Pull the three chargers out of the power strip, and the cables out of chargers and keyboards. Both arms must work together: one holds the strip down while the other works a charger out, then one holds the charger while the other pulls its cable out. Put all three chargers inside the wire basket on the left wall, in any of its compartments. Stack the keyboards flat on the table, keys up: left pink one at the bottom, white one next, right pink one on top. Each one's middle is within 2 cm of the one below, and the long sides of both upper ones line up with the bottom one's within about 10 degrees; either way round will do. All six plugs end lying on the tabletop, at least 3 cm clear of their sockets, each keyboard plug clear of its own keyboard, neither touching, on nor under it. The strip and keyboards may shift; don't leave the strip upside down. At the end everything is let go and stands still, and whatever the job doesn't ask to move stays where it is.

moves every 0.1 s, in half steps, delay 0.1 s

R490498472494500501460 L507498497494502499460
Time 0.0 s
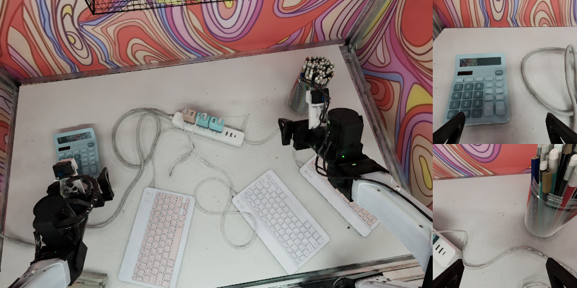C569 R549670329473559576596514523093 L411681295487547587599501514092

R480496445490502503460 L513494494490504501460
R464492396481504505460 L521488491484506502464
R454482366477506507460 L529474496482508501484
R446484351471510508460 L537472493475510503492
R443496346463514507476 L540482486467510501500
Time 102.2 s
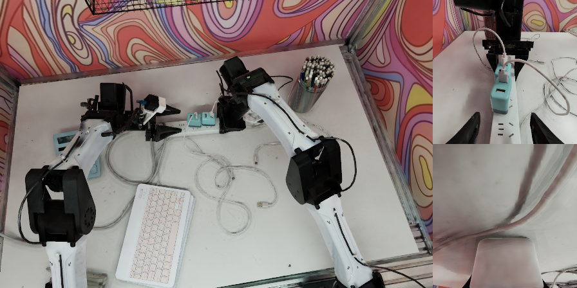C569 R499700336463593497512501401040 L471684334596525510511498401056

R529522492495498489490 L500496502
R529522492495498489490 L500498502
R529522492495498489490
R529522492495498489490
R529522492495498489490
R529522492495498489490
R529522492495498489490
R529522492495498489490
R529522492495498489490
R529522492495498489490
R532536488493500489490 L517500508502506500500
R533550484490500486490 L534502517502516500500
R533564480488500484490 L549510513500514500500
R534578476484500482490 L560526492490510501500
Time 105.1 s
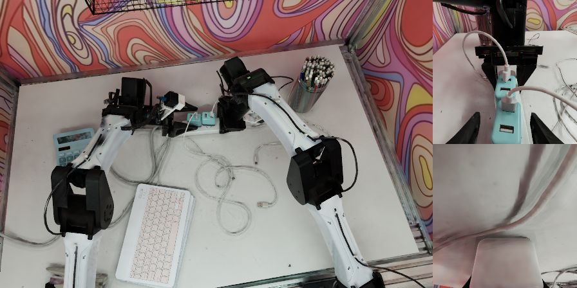C569 R499700336463593497511501401040 L482686337597526504504500400056

R540600471481500479490
R540600471481500479490
R538600471481500479490
R538600471481500479490 L500500498500500498460
R538600471481500479490 L500500498500500498460
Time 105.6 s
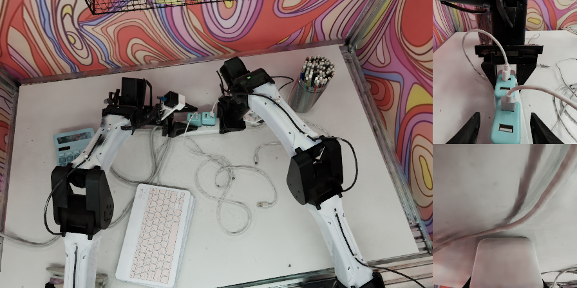C569 R499700336463593497511501401040 L482686336596526504505499400047

R540600471481500479490 L500496500502500498463
R540600471481500479490 L502494502502500500475
R540600471481500479490 L502494502502500500475
R540600471481500479490 L500494502502500500475
R540600471481500479490 L502486502504500499490
R538600471481500479490 L502478500507502497490
R538600471481500479490 L504454501513506492490
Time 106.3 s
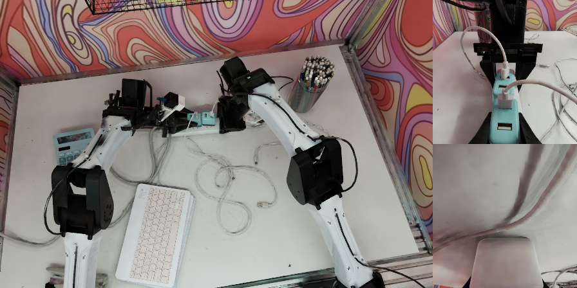C569 R499700336463593497511501401040 L482687336597525504505498400026

R538600471481500479490 L504428499520510487490
R540600471481500479490 L507414497523512483490
R540600471481500479490 L507400497525514479490
R540600471481500479490 L507392497525514477490
R538600471481500479490 L509384495528516476490
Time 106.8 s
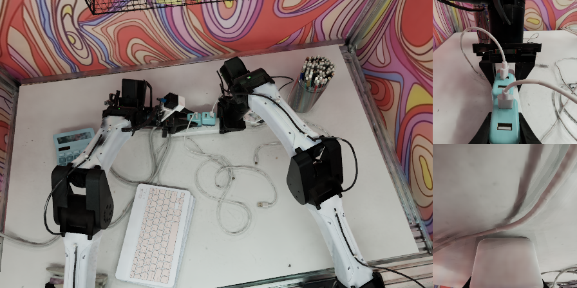C569 R499700336463593497511501401040 L482687336597525504504500400026

R538600471481500479490 L509378495530516474490
R540600471481500479490 L509372495530516474490
R540600471481500479490 L509366495532518472490
R540600471481500479490 L509362495534518471490
R538600471481500479490 L509356495534520471490
R538600471481500479490 L511352493537520469490
R540600471481500479490 L511348493537520469490
R540600471481500479490 L511346493537520467490
R540600471481500479490 L511346493537520467490
R540600471481500479490 L511346492539522469490
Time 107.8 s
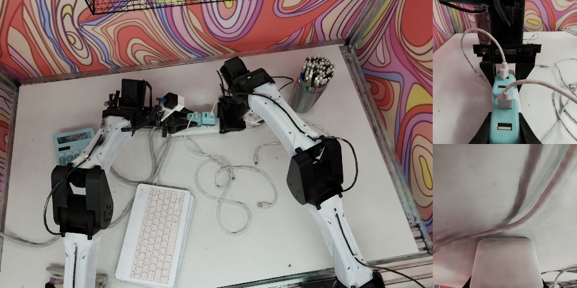C569 R499700336463593497511501401040 L482687336597524504504500400026

R540600471481500479490 L511346492539522469490
R540600471483500479490 L511344492540522471490
R540600471481500479490 L511346493539522469490
R540600471481500479490 L511346493539522469490
R540600471481500477490 L511350492537520469490
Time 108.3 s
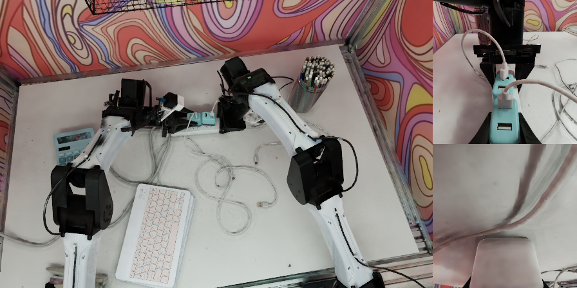C569 R499699336462592497511501401040 L482686336597524504504500400026

R543602470481500475490 L512354490537522469490
R541602467481500477490 L510370487532520472490
R539600467481498477490 L506456485508512487490
R539600465481498477490 L500574488473500502490
R539600467481498477490 L498642502454494510490
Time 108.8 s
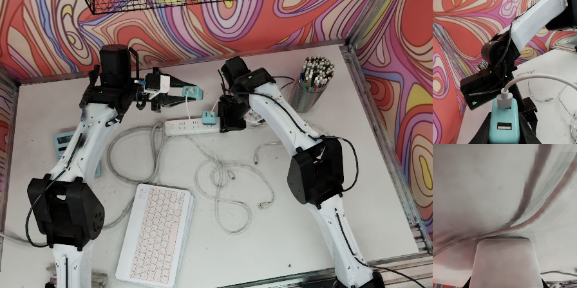C569 R500700337462592497510501400040 L484648335600506496494536407026

R539600467481498477490 L497642510456490512490
R539600467481498477490 L496614512466490511490
R539600467481498477490 L497572510478492511490
R539600467481498477490 L497530510491494507490
R539600467481498477490 L497500508
